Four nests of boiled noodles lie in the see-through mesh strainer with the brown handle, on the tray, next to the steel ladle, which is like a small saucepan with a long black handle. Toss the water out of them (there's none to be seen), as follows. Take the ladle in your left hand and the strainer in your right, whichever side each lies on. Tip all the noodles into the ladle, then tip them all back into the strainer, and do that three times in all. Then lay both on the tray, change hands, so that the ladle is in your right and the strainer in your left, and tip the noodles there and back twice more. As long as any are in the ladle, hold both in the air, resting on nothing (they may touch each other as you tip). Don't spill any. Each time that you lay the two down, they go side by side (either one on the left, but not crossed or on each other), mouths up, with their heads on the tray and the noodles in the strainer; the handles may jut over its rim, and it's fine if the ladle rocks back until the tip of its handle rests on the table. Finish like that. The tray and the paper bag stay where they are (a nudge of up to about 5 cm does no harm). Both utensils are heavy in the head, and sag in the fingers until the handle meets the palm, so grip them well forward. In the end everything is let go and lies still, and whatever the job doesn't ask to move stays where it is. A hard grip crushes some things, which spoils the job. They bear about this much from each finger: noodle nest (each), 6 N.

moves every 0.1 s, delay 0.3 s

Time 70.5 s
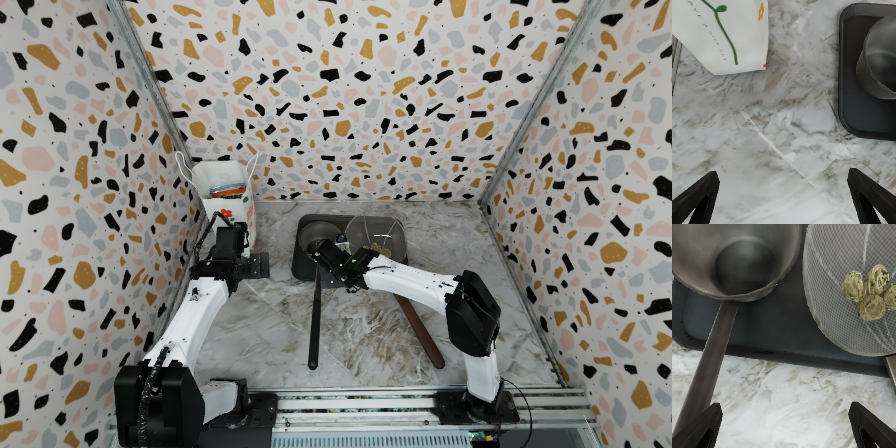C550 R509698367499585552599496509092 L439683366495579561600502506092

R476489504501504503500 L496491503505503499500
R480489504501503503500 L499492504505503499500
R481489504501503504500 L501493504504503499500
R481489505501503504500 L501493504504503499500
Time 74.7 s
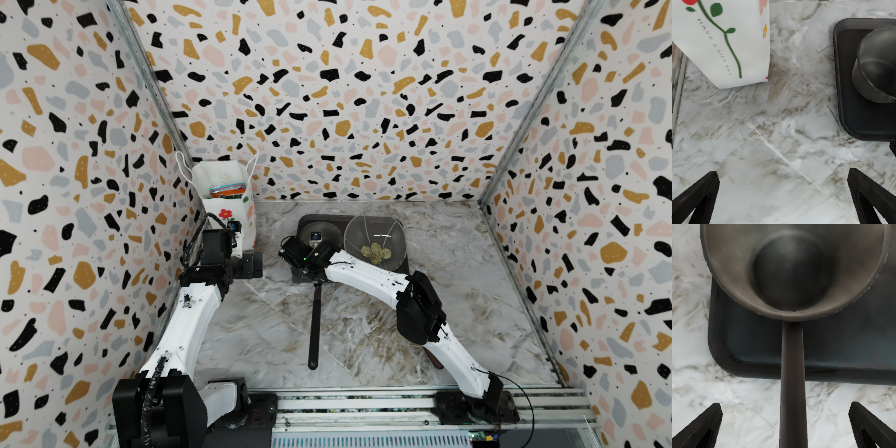C550 R489705373500588548600500501092 L436681367499575566600501501092

R503519506
R503514506
R503514506
R504514505500500497500
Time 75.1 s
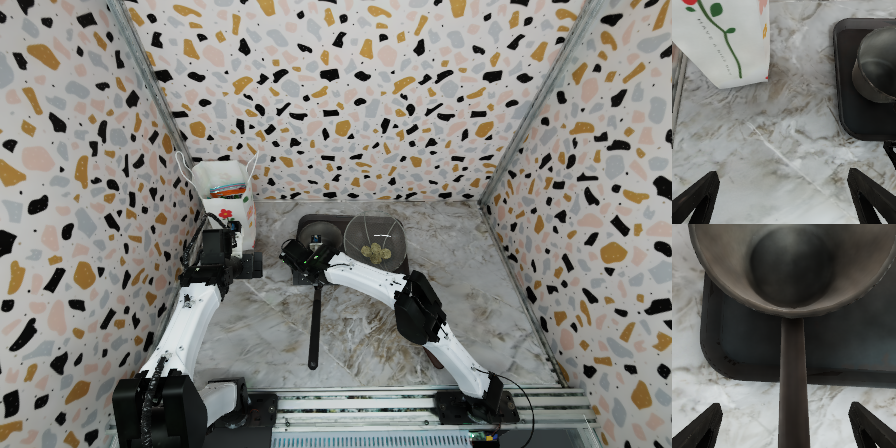C550 R489708373500588548600500501092 L436681367499575566600501501092

R505513505499500497500
R505511503499500497500
R503506502
hold
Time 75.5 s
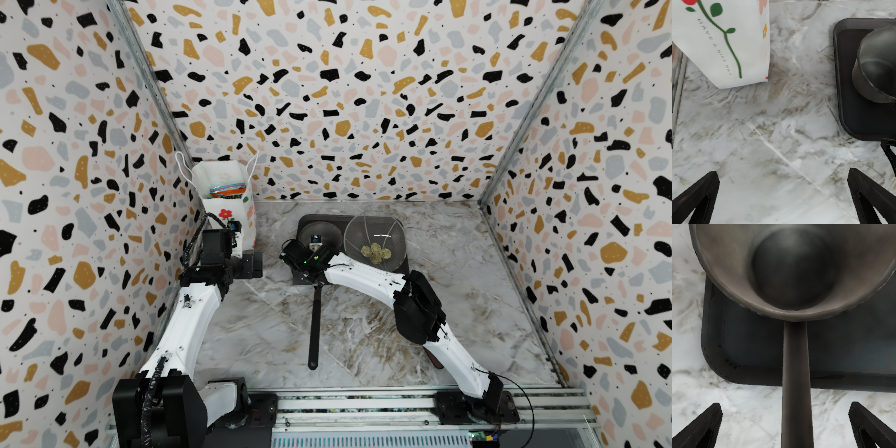C550 R488709373499587548600501501092 L436681367499575566600501501092

hold
hold
R499499499500500500460
R499499499500500500460
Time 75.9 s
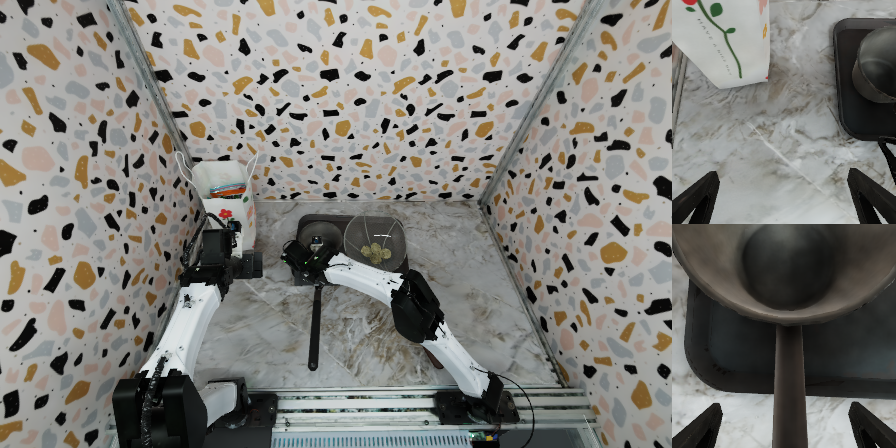C550 R490712374501588548600498501092 L436681367499575566600501501092

R499499499500500500460
R500499499500500500460
R500499500500500500460
R500499500500500500476
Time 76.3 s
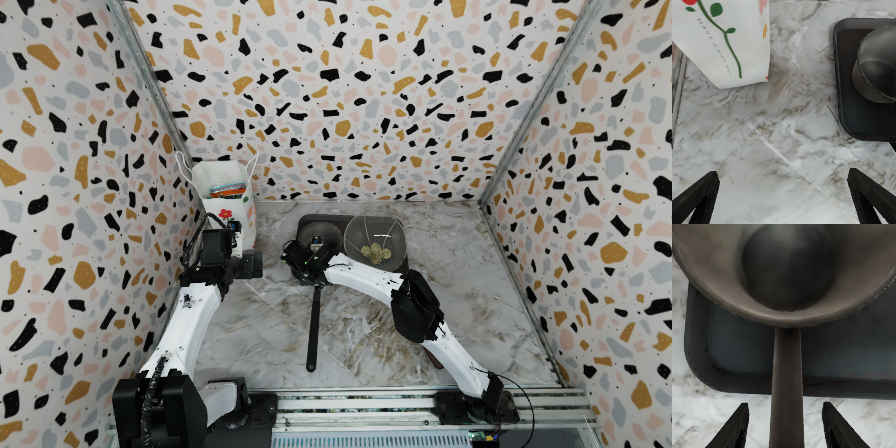C550 R490712374502588548600498501049 L436681367499575566600501501092

R499499500500500500482
R499499500500500500482
R500499500500500500482
R503490500501498500490
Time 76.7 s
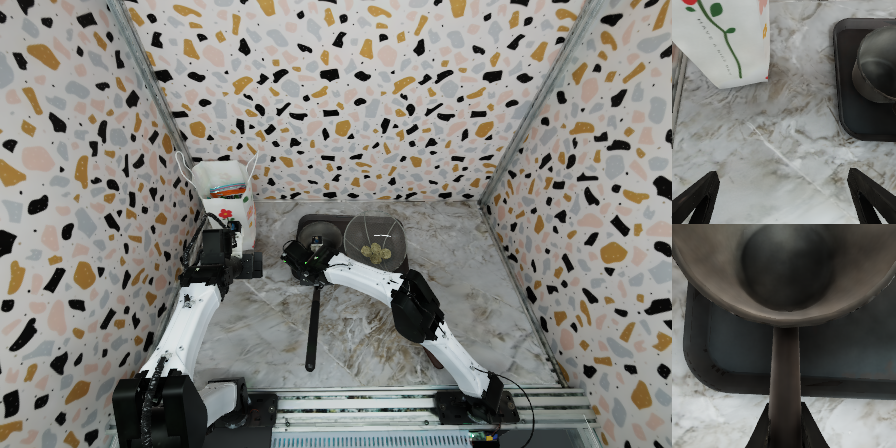C550 R490712375502588548600498501019 L436681367499575566600501501092

R506481500502495501490
R508466500502493501490
R509452500502492502490
R507447500502493503490
R507435502504493505490
R505423505507493507490
R500427508509494509490
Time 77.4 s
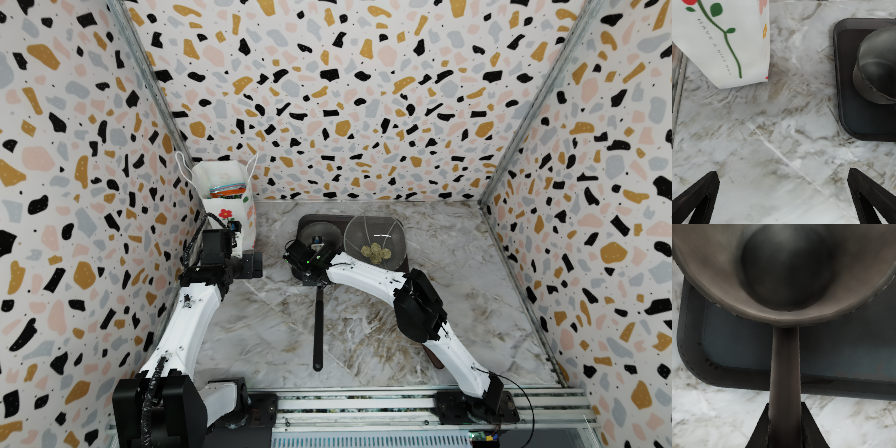C550 R492711374502588547600495506019 L436681367499575566600501501092

R497423511511495511490
R494431513511497512490
R499425514512495512490 L502500499500499500500
R505418514513492513490 L503501499
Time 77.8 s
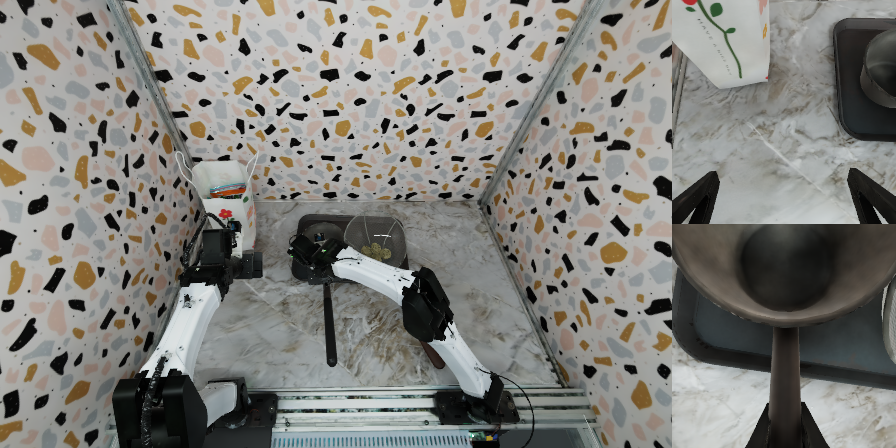C550 R496706372504591542599490513019 L436681367499575566600501501092

R505422513513493513490 L503501499
R502429513513495512490 L502500500
R508436513513493512490 L508500500502498501500
R517441513512489511490 L513501500502497501500
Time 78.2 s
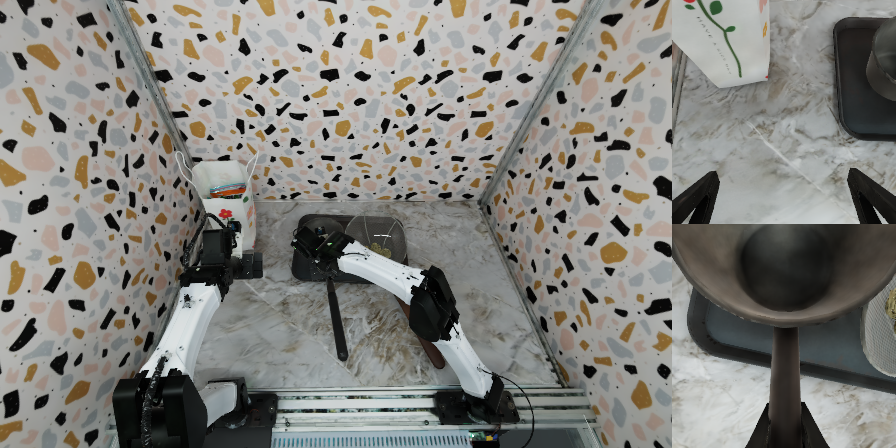C550 R498698373499591542598491519019 L436681367499576566600500502092

R521440513512488512490 L513501500503497501500
R524433518514488514490 L513498502504496501500
R524431521517487516490 L515497502505495501500
R526434520517486516490 L520496502506495501500
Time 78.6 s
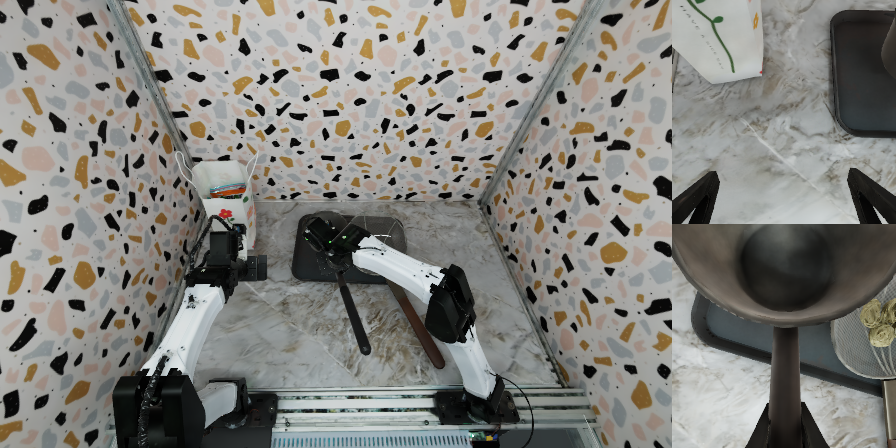C550 R504691373496591542596492527019 L440683366499577564600501501092

R513442518516488515490 L513495502505495500500
R511445518516488515490 L513495503505494500500
R513449519517486515490 L517496503506494500500
R521450517516484516490 L525500502506494501500
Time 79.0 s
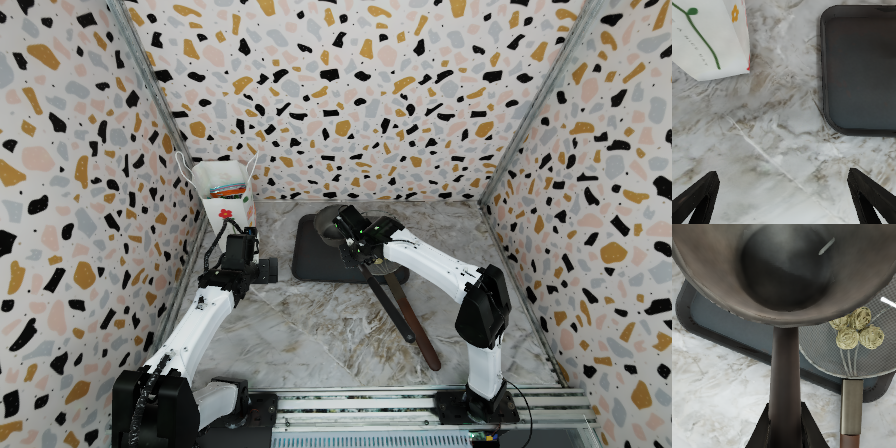C550 R518684375489590542593494536018 L447686365498576564600501501092

R512448516516488515490 L518501502504495500500
R514447519518489516490 L517502503504493500500
R514449519519488515490 L520503504504493501500
R520453516518486515490 L529504503504494501500
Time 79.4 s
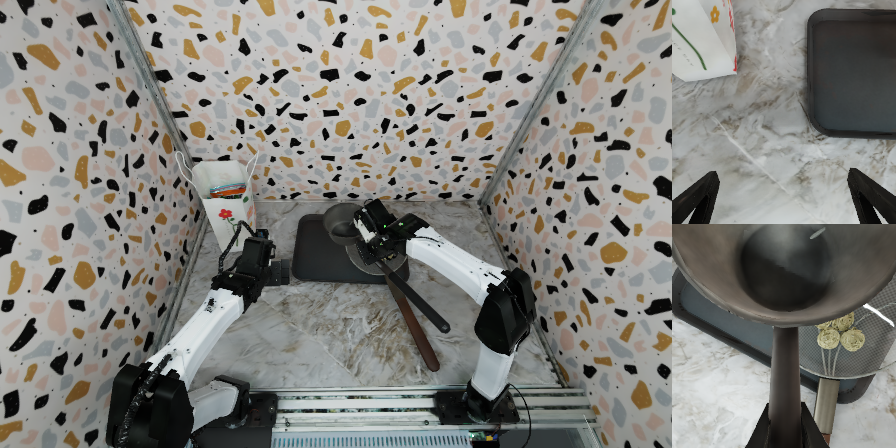C550 R528683377483590540589497545018 L455686365498575566600501502092

R510453515518488514490 L520503503504494501500
R513452518519490514490 L516500504504492500500
R515452518519489514490 L518498505505492500500
R520453517519488515490 L525500504505493500500
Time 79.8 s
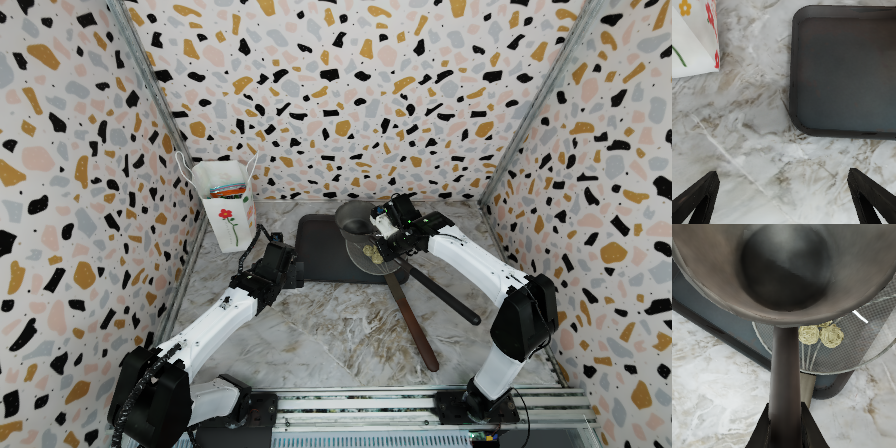C550 R538682378478589539587499550018 L462689364497574567600502503092

R511453515519490514490 L520496505505495500500
R513454516520490513490 L518491508507494499500
R514455516520489512490 L520489509507493499500
R519456515519487513490 L526491509507493499500
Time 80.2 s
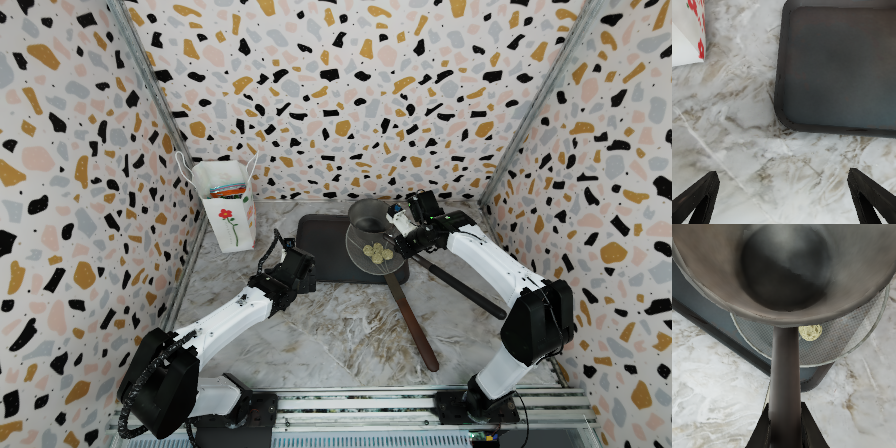C550 R551681380474589539585501553018 L471694363494575566600503505092

R512456514519489512490 L520492507506495500500
R514457513519489511490 L517492506506494500500
R515459510518488510490 L519492506506494500500
R519460509517486511490 L525493507506494500500
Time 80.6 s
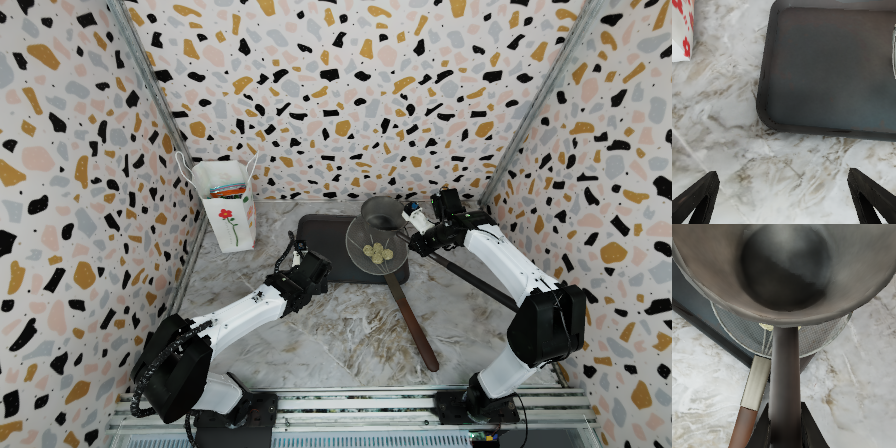C550 R562680383471587540583503555018 L479695363493574567600503507092

R511460508517488510490 L519494505505495500500
R514460510517488510490 L520495504505495500500
R515460512518487510490 L525495504505494500500
R518460513518485511490 L532496504505494501500
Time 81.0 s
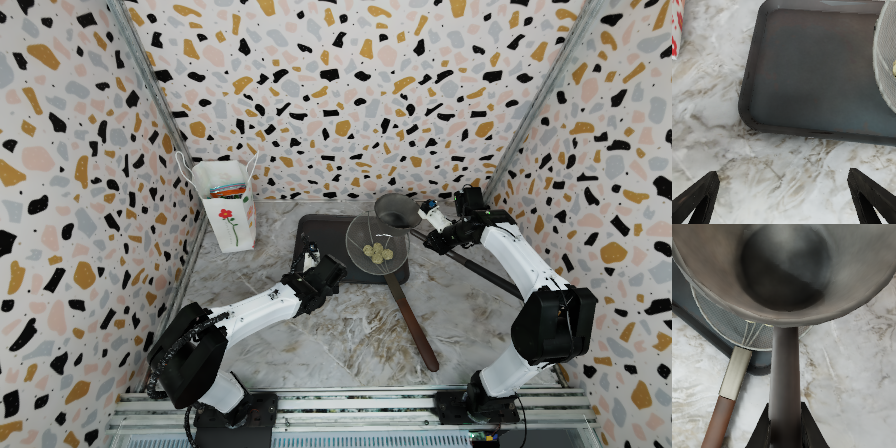C550 R572680384468586540581503558018 L485695363492572569600502509092

R517461517518486510490 L538499502504495502500
R511464518518486510490 L536500500503494502500
R503467516517485510490 L535500500503494503500
R493467513516486510490 L520498500503494503500
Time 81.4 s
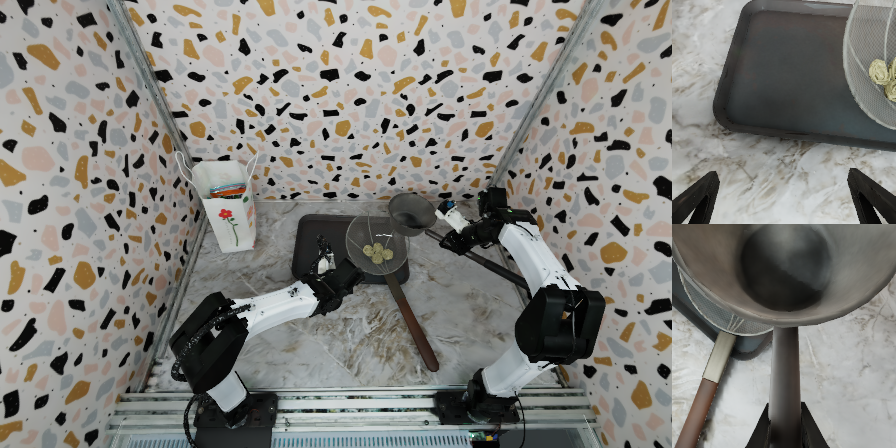C550 R585679384465585540579504561018 L497697364492571570599501511092

R487466512516487510490 L520499499503494504500
R485465512516489510490 L523500499503494504500
R487464512515490511490 L533501500504494504500
R487465513515492511490 L522502498503496504500
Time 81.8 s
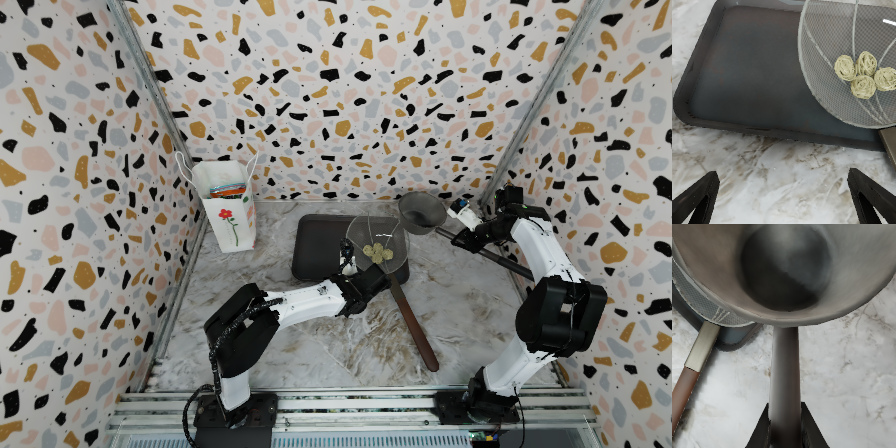C550 R592679386463584540576503564018 L510699364492570571599499512092

R486466512514493510490 L520502497503496505500
R485467511514493510490 L522501498503495505500
R484467511514493510490 L532500500503495505500
R484466512514493511490 L521501498503496506500
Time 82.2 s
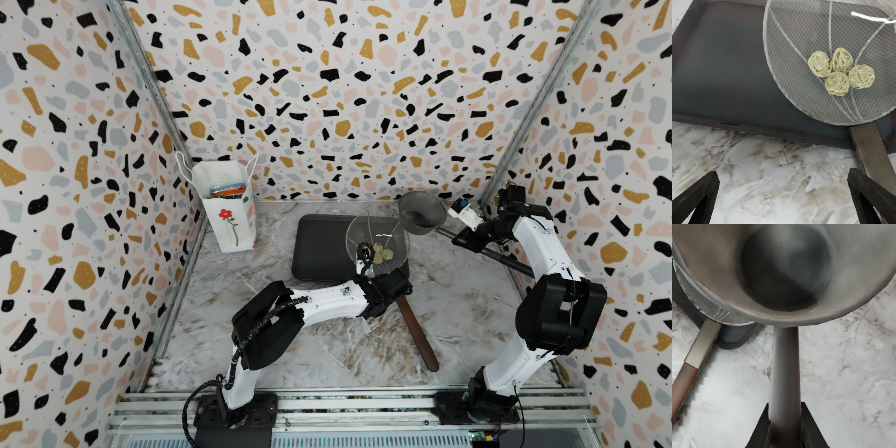C550 R593679386461583539574503568018 L522701363491569571599498514092

R484468511513494510490 L519503495502496507500
R486473509511495510490 L518502496502496507500
R487480505509496508490 L524501499503495506500
R489485501506496507490 L513502498503496507500
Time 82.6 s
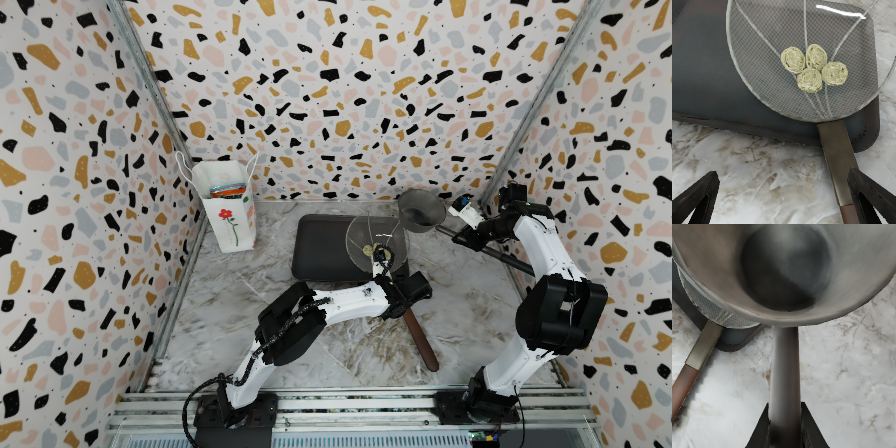C550 R592677387460582540572502569018 L533702364491569572599497516092

R492488499504497505490 L508503495502497508500
R494491497502498503490 L505501496502497508500
R497495497 L507499499503497507500
R499498498 L505500498503497507500
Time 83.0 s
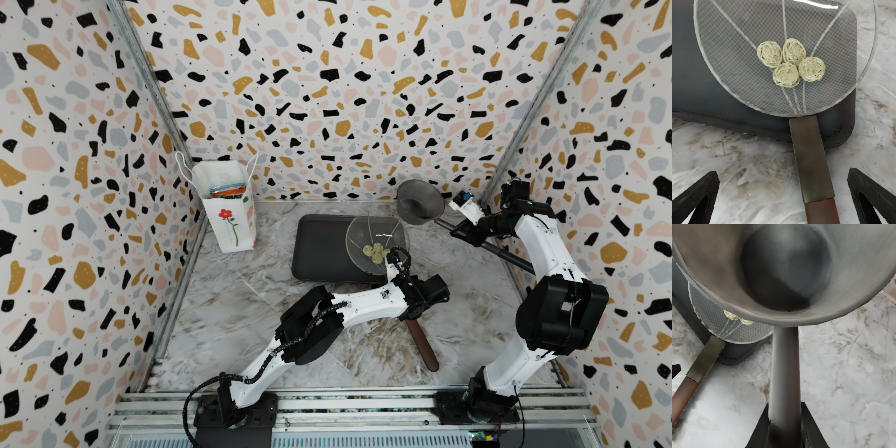C550 R590672390454576545570500571018 L543704363489568572598496518092

L501501497503497508500
R500502499 L497500497503498508500
R501503499 L496500498503498508500
R500502499 L496499498503498508500
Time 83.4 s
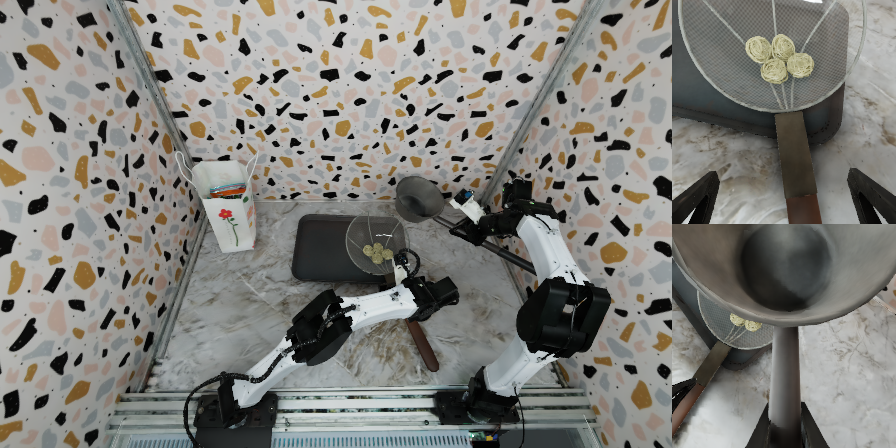C550 R589670389451574546569500572018 L548705363488568572598496520092

R500503499 L500498499503498507500
R501503499 L500500498503498508500
R500502499 L498500497503498508500
R500502499 L494500497503498508500
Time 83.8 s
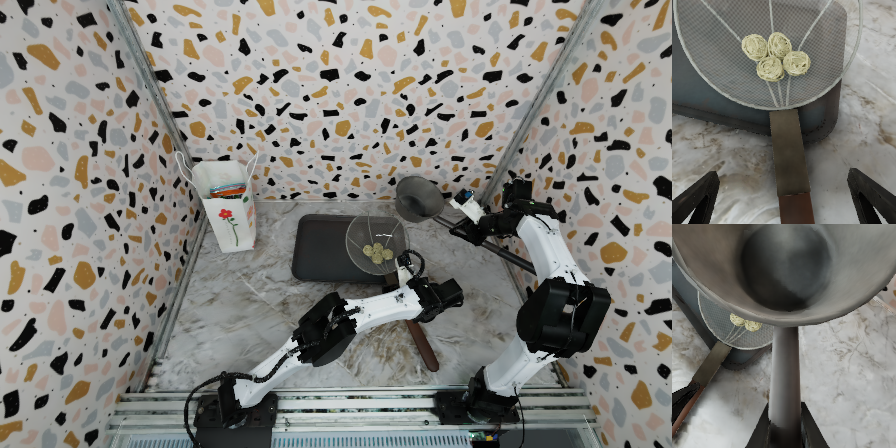C550 R589670389451574546569500573018 L550705363487567573598496521092

R501502500 L490499498502498508500
L490498499502499508500
L491497499503499507500
L491499499503499507500
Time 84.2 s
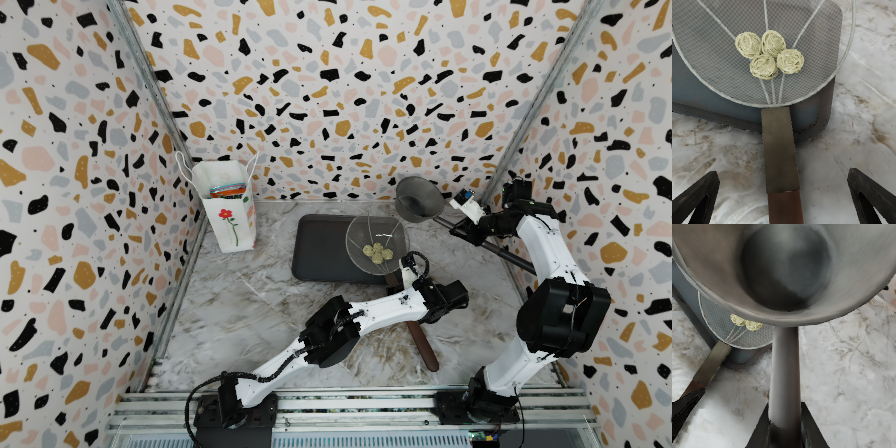C550 R589670389451574546569501572018 L553706362486567573597497522092

L493500499502499506500
L495500499501500504500
L497500499
L498499500
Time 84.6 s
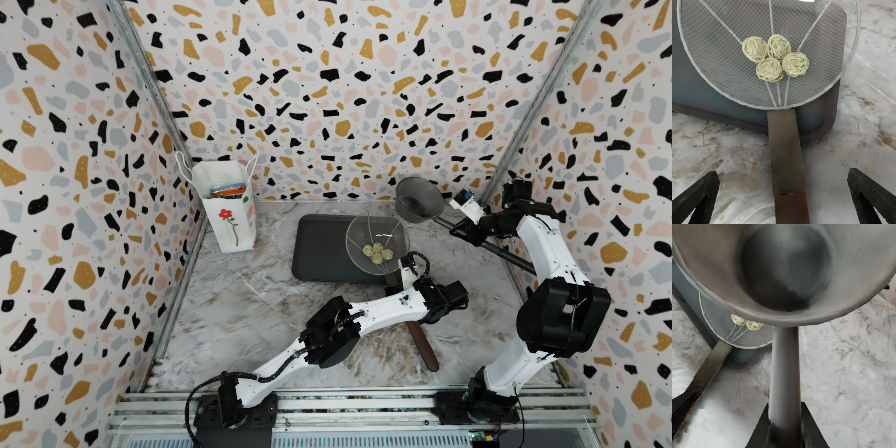C550 R589670389451574546569501572018 L551705362483566573597500523092

hold
hold
hold
R501502500
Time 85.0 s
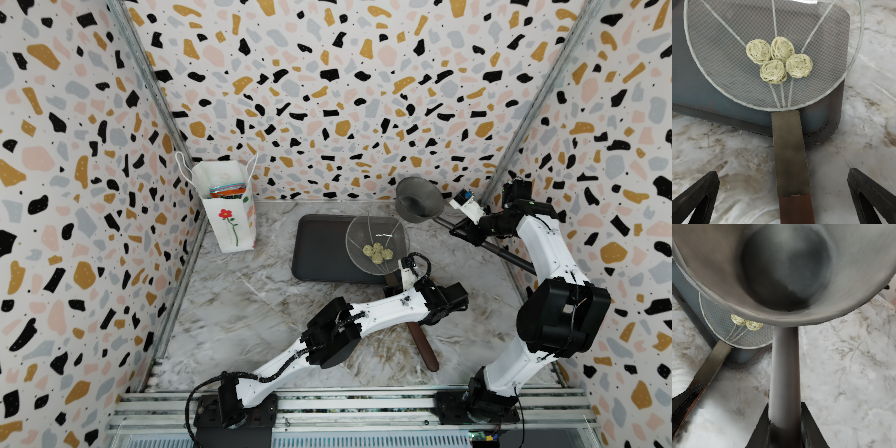C550 R589670389451574546569501572018 L551705362481564574597502523092

R500502500 L501496500
R500502500 L502495500
R500502500 L502495500
L503504506501498497500
